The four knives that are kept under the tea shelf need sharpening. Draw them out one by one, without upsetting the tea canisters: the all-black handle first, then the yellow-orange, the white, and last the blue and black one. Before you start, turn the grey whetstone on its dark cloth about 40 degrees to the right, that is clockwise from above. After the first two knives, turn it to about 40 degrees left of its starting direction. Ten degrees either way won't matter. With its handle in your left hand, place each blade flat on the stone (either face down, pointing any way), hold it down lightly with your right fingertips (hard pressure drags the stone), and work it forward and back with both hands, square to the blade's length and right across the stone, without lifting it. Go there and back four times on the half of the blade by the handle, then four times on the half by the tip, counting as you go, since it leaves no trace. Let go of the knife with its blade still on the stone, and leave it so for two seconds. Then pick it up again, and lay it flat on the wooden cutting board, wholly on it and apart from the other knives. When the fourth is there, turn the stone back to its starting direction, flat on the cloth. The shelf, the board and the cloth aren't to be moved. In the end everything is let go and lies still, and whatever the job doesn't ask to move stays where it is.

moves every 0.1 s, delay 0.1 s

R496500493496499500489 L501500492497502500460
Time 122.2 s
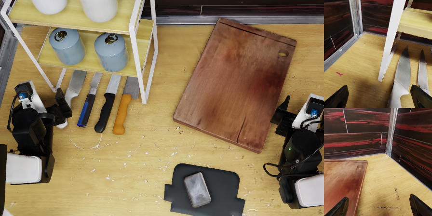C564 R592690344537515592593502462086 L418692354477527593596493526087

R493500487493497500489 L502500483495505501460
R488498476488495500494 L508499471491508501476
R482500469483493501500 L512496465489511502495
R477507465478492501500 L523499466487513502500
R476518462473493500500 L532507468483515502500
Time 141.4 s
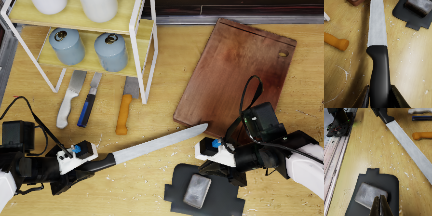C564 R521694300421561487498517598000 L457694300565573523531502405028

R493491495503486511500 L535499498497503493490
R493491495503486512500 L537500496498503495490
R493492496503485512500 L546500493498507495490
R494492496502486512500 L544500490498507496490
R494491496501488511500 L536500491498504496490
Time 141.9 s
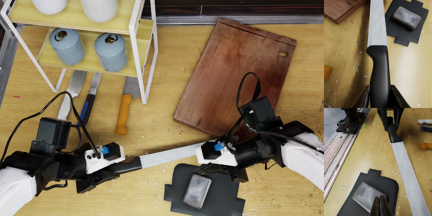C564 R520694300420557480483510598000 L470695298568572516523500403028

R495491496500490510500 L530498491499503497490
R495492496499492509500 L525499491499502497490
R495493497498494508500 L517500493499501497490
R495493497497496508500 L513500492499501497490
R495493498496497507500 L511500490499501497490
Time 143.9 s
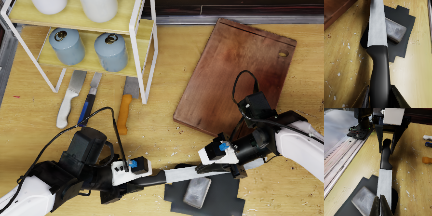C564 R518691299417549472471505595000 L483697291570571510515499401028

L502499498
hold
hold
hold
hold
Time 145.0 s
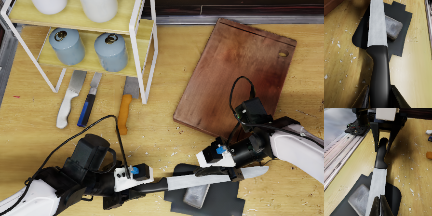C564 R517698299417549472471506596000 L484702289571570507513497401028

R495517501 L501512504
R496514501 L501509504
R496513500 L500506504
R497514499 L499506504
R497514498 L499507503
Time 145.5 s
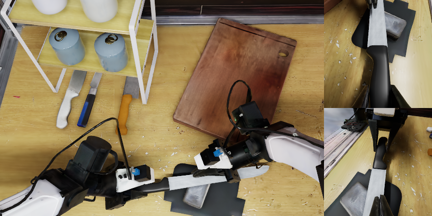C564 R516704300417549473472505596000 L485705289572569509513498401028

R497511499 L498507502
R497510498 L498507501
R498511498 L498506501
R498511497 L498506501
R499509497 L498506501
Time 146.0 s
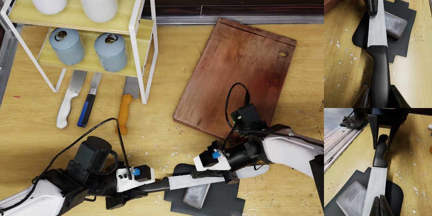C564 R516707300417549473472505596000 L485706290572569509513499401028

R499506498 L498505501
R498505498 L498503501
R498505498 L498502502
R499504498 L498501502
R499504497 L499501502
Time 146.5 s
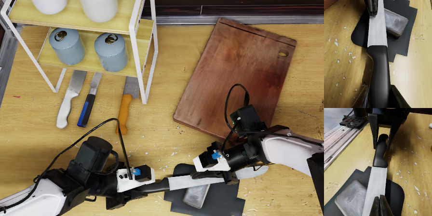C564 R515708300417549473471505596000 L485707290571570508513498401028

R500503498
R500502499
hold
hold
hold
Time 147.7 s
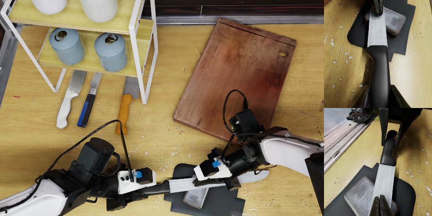C564 R518710293422552465462505592000 L486707287571570505509499400028

R515500454501478497500 L512496470499518496490
R513500461501481497500 L511496472499516496490
R504500487501493498500 L507495486498508496490
R497501513500506499500 L503494499498500496490
R492500532500515500500 L499494511498493497490
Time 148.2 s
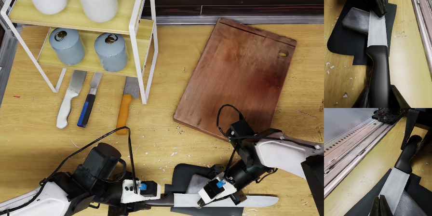C564 R520710284429552454449506586000 L487708282571570498498499400028

R489499545501520501500 L497494519499489497490
R491499541501518501500 L497494519499489497490
R491499544502519500500 L496494522500487497490
R489499546502520498500 L494494525500485497490
R491500542501519498500 L494494524500486497490
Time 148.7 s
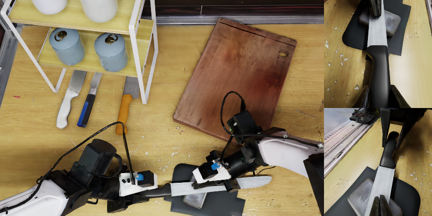C564 R516710297420552470468505595000 L485707288571571507512497401028

R499500515501507499500 L499494511501495497490
R508501489500495500500 L504495497502504497490
R511501479500491500500 L506496492502508497490
R515500467499486500500 L509496484502512497490
R518499459499482500500 L512496476501516496490
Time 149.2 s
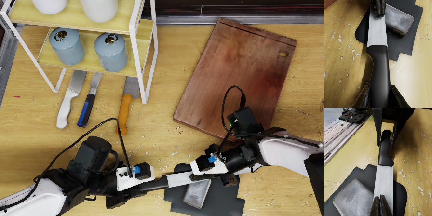C564 R515710299419552472469504595000 L484707290570571510516498401028

R516499463498484499500 L511496476500516496490
R517500459499482498500 L512495472499517496490
R516500456501479497500 L513496468499519496490
R513500463501482497500 L512496471499517496490
R504500489501494498500 L507495486499508496490
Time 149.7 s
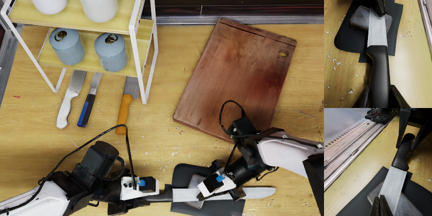C564 R520710284429552454448505585000 L487708283571570499498500400028

R496501515500507499500 L503494500498500496490
R492500533500515500500 L499494511498493497490
R489499545501521501500 L496493519498489497490
R491499542501518501500 L496494519499489497490
R490499545502519500500 L496493523500487497490
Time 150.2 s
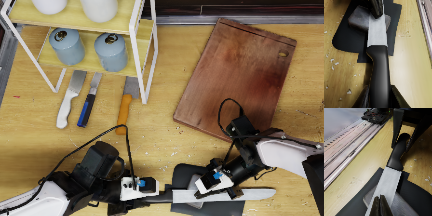C564 R518710290424552461458506590000 L486707285571570501504498400028

R489499547502520499500 L495493525500485497490
R490499544502519498500 L495493525501486497490
R499500517501507499500 L499494512501494497490
R507501490500496500500 L504495498502504497490
R510501480500491500500 L506495493502507497490
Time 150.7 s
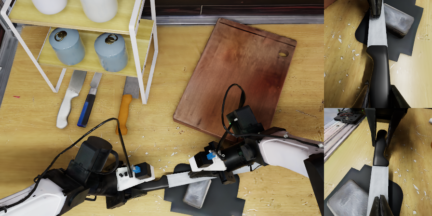C564 R515710301419552475473504596000 L485707291570571510518497402028

R514500468499486500500 L509495485502512497490
R518499459499482500500 L511495477501516496490
R516499463499485499500 L511495477500515496490
R517500460499482498500 L512495472500517496490
R516500456501479497500 L513495468499519496490
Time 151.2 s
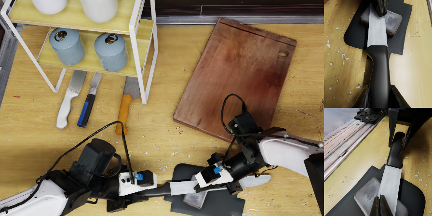C564 R519710290424552461457505590000 L486707286571571504506499400028

R513500462501481497500 L512495472499517496490
R504500488501494498500 L507495486498508496490
R497501514500507499500 L503494500498500496490
R492500534500516500500 L499494512498493496490
R489499545501521501500 L497493520499488497490
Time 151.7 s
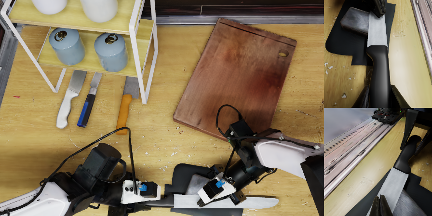C564 R519710285427552455451506587000 L487708282571570498499499400028

R491499542501518501500 L497493519499489497490
R491499544502519500500 L496493522500487497490
R490499546502520498500 L494493526500485497490
R490499543501519498500 L495493525501486497490
R499500516501507499500 L499494512501495497490
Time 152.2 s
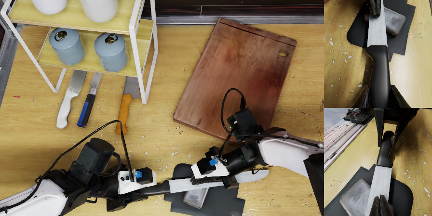C564 R515710300419552473472505596000 L485707290570571509516497401028

R507501490500495500500 L504495498502504497490
R510501481500492500500 L506495494502507497490
R514500469499487500500 L509495485502511496490
R517499461499483500500 L511495478501515496490
R516499465499485499500 L511495479501515496490
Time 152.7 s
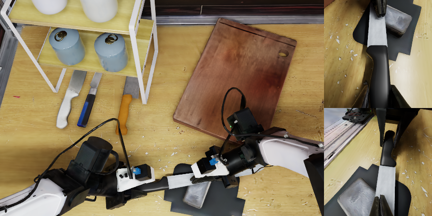C564 R516710297420552469466504594000 L485707290570571509514498401028

R516500461500482498500 L512495473500517496490
R516500457501479497500 L513495469499519496490
R513500464501482497500 L512495472499516496490
R504500491500495498500 L507494487498507496490
R496500515500507500500 L503494500498500496490
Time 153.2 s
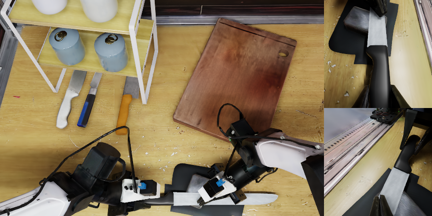C564 R520710283429553453448505585000 L487708282571570498498499400028

R495500521501510500500 L502494503498498496490
R493500527501512500500 L501493508499495496490
R494500530501513500500 L500493511499494497490
R495500530501513500500 L499493513499493497490
R496500528502512500500 L500493513500493497490
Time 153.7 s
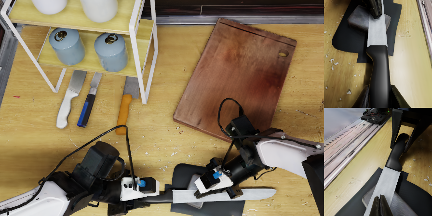C564 R517710290423552462459506591000 L487708285571570501504498400028

R497500524502510500500 L500493512500494497490
R498500520501508499500 L501493511501495497490
R498500516501507499500 L500494511501495497490
R499500514500506499500 L499495511501495498490
R499499514501506500500 L497496511501495499490
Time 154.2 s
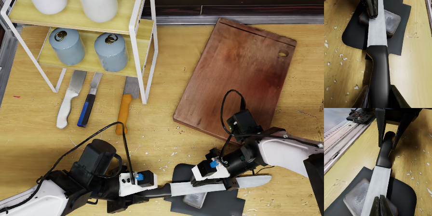C564 R516710297420552469467505594000 L486707287571571505510497401028

R499499513500506500500 L496497511501495499490
R499499511500505500500 L497497510502495500490
R500499508500504500500 L498497508501497500490
R501499505 L499497505
R502500504 L500497505
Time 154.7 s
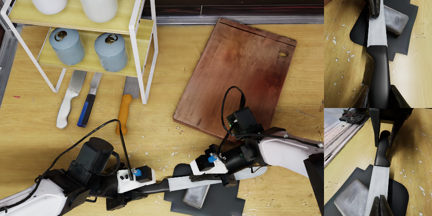C564 R515710299419552472471506596000 L485707289570571508514497401028

R502499503 L500497504
R502499503 L500497504
R502499502 L500497504
R501499501 L500497503
L501497503
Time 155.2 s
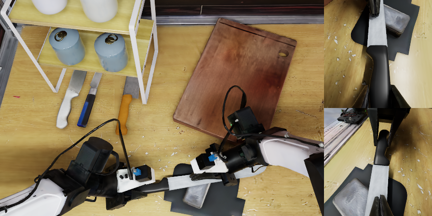C564 R516710300419552473472506596000 L485707290570571509515498401028

L501497502
L501498502
L501498502
L501498502
L501498501
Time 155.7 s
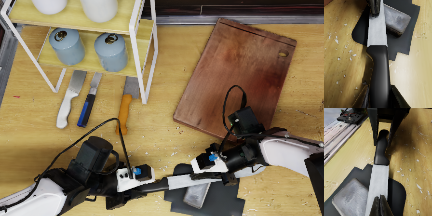C564 R516710300419552474472505596000 L485707290570571509515497401028

L501498501
L501498501
L501498501
L501498501
L501498501
L501498501
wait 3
R500492500
R500484500
R500485501
R499488503 L500501498
R498493504 L499502497
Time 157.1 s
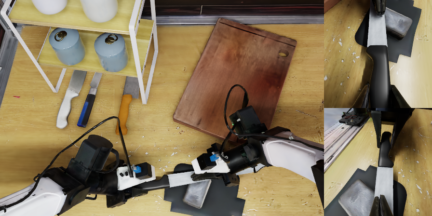C564 R516707299419552473472506596000 L485706291571570510515499401028

R498496504 L499503497
R497496505 L499503497
R497495506 L499502497
R497496505 L499502497
R498497503 L499503497
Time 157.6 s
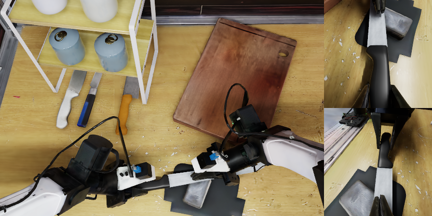C564 R516706300419552474472506596000 L485706291571570510515499401028

L499502497
L499502497
L499502497
L499502497
L499502497
R500498500 L499501496499500499490
R500497500 L498499495499501499490
R500497500 L494499490499503499490
R499497500500499501500 L490499488499505499490
R500497500 L481501484499507500490
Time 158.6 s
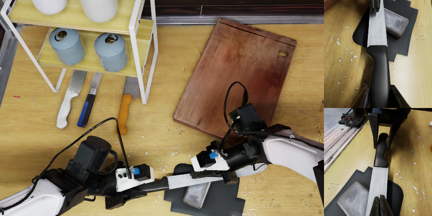C564 R516706300419552474472505596000 L484705289572569509514498401028

R500497499 L474503481498509501490
R500499498 L468503481499510501490
R500499498499499502500 L465502479499511500490
R500499498 L464502480499511500490
R500499498 L465500481499511500490
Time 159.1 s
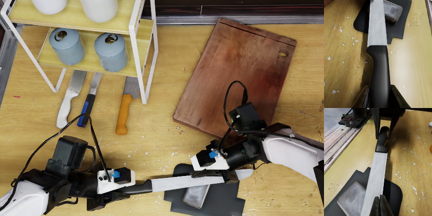C564 R516705300419552474472505596000 L472705288572569507511499401028

L478499482498510499490
L482496487498509499490
L484495491498507498490
L484495494497505498490
R500503499 L488496496497503498490
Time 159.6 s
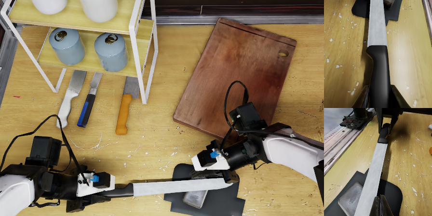C564 R515704300418551473471505596000 L460706288571570506507502400028

R500504499 L493497496496503498490
R500505499500500500500 L495498497495501498490
R500506499 L496498499495501498490
R500507499 L496498498495500498490
R500510498499500500500 L498498499494500498490
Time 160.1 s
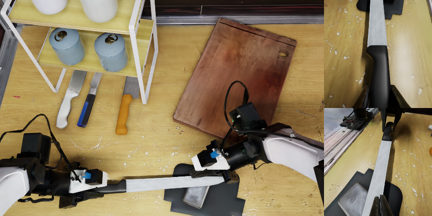C564 R515705300418551473471505596000 L457706290571570507506504400028

R500512498 L499499499494500498490
R500512498 L501500499494500498490
R500509498 L501500497494500498490
R500506499 L501499495494500499490
R500505499 L501498495494500499490
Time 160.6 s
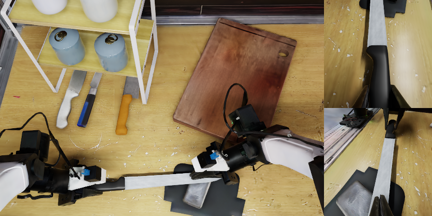C564 R515707300418550473471505596000 L456706291571571506507502400028

R500505499 L501498495495500499490
R501505498 L501498495494500498490
R501505498 L501498494494500498490
R501504498 L501499495495500499490
R500502499 L502499495496500499490
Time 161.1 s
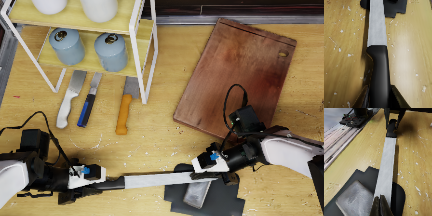C564 R515708300418550473471505596000 L456706291571571506507501400028

L502499496
L501499498
hold
hold
hold
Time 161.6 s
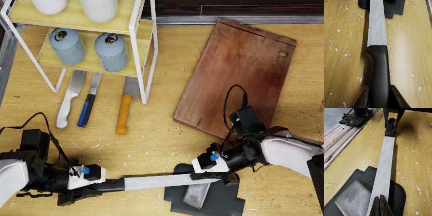C564 R515708300418550473471505596000 L456706290571570503507498400028

hold
R504507497501498497500 L501502499501501500490
R509513494502496493500 L500503497501502501490
R512512480502490494500 L502503491501506501490
R515508466501484495500 L504503485500510500490
R514507468501485496500 L505502485500510500490
R515506462501482495500 L507501481499512500490
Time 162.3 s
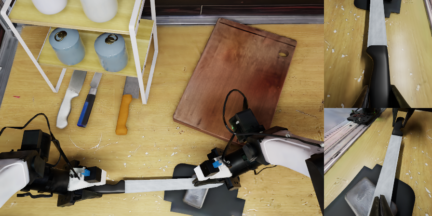C564 R518709294421551465462504592000 L457706288571571500501498400028

R514506456502478495500 L508500479500514500490
R512505461501480494500 L507500481500512500490
R505506486501493495500 L503500491500504500490
R499506512500505495500 L500501502499497500490
R495506531500514496500 L496501510500492500490
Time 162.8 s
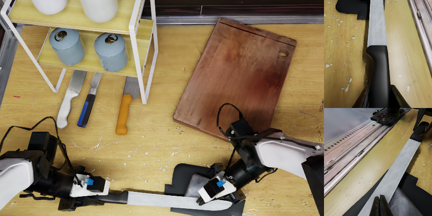C564 R519709285427552455449503586000 L458706285570571493492498400028

R493504543500520497500 L494501515500488500490
R494503537500517497500 L495500513500489499490
R493503540500518497500 L494500515500488499490
R492503543500520496500 L493500517500487499490
R493503539500518496500 L494500516500488499490
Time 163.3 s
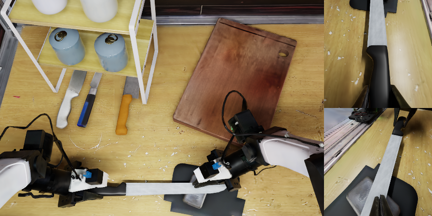C564 R516710298420552470468504595000 L456707290570571502504498400028

R500504513500506496500 L498500505500495500490
R507505487500494497500 L501500495500502500490
R509506480500491497500 L502500492500504500490
R512504469500486497500 L504500486500508500490
R515503460499482497500 L506500483501511500490
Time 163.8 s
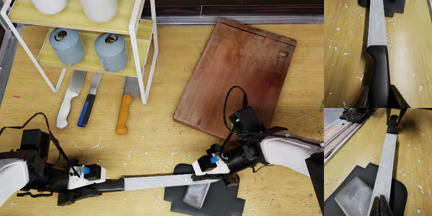C564 R517710298420552471467503594000 L456707290570571502506497400028

R514503465499485497500 L506500484501510500490
R513504460500481496500 L507500481500512500490
R512504456501478495500 L508500478500514500490
R511504463501481495500 L507500481500512500490
R504505489501494495500 L503500492500504500490
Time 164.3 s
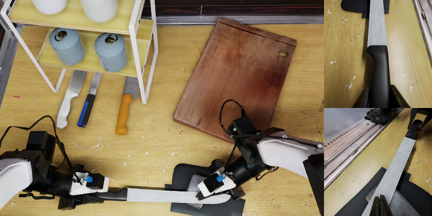C564 R519709286427552456450503587000 L458706285570571494493498400028

R498506514500506495500 L499500502500497500490
R494505532500515496500 L496501510500492500490
R492504544500520497500 L494500515500488499490
R494503539500518498500 L494500514500489499490
R493503542501519497500 L494500516500488499490
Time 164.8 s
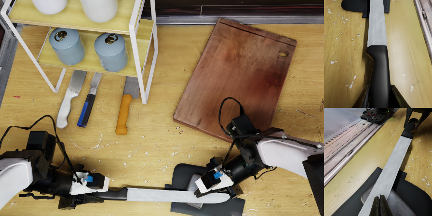C564 R517710292422552464460503592000 L457707288570571498498499400028

R492503544500520496500 L494500518500487499490
R493503540500518496500 L494500517500488499490
R500504513500506496500 L497500506500495500490
R507505488500495497500 L500500495500502500490
R508505481500492497500 L501500492500504500490
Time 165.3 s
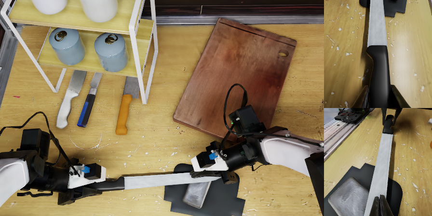C564 R516710301419552475472503596000 L456707291570571504507498400028

R512504469500486497500 L504500487500507500490
R515503460499482497500 L506500483500511500490
R514503465499484496500 L506500485501510500490
R514504460500481495500 L507500481500512500490
R513504456501478495500 L508500479500514500490
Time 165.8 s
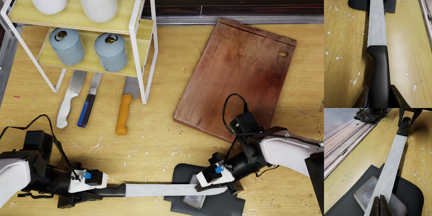C564 R519710290423551462457504590000 L457706287570571497498498400028

R511504464502481495500 L507500482500511500490
R504505489501494495500 L503500492500504500490
R497505514501506496500 L499500502500497500490
R494505532500515496500 L496501510500492500490
R492503544500520497500 L494500515500488499490
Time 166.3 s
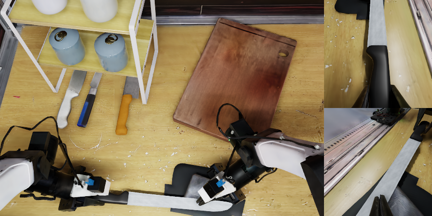C564 R518710286427552456451504587000 L458707285570571493492498400028

R494503539500518497500 L494500514500489499490
R493503542501519497500 L494500517500488499490
R492503544501520496500 L493500519500486499490
R493503540501518495500 L494500518500487499490
R500504514500506496500 L497500507500494500490
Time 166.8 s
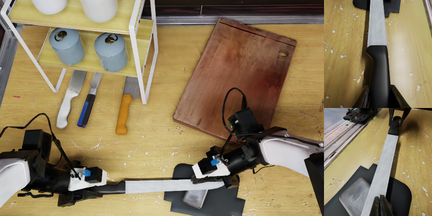C564 R516710301419552474472504596000 L456707291570571503507498400028

R507505487500495497500 L501500495500502500490
R509505482500492497500 L502500493500504500490
R512504470499487497500 L504500487500507500490
R515503461499483497500 L505500483501511500490
R513503466499485496500 L505500485501510500490
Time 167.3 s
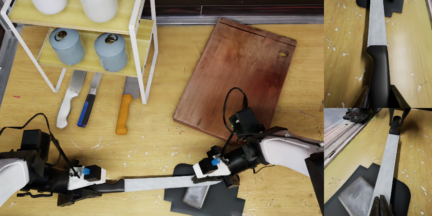C564 R517710296421551468464503593000 L456706289571571501504498400028

R514504462500482495500 L507500482500512500490
R513504457502478495500 L508500479500514500490
R511504465502482495500 L507500482500511500490
R504505491501495495500 L503500493499503500490
R498505515501507496500 L499500502499497500490
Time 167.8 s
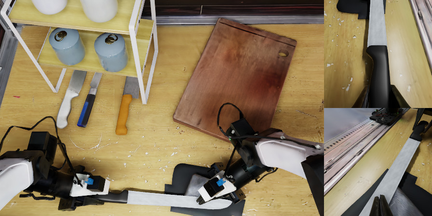C564 R519710284428552454448503586000 L458706285570571493492498400028

R496505519501509496500 L499500504500496500490
R495504524501511496500 L498500507500494499490
R496504526500512497500 L497500509500493499490
R497504528501512497500 L496500510500492499490
R498503525501511497500 L497500510500492499490
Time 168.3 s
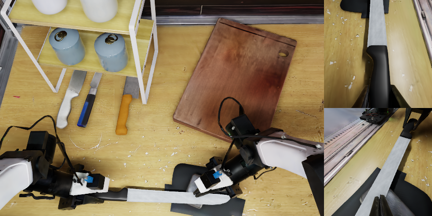C564 R517710290424552461457504590000 L458707286570571496495498400028

R498504521500510496500 L497500509500493499490
R499504518500508496500 L498500507500494499490
R499503516500507497500 L497500506500494500490
R500503514500506497500 L497501506500495500490
R499502514500506497500 L496501506500495500490
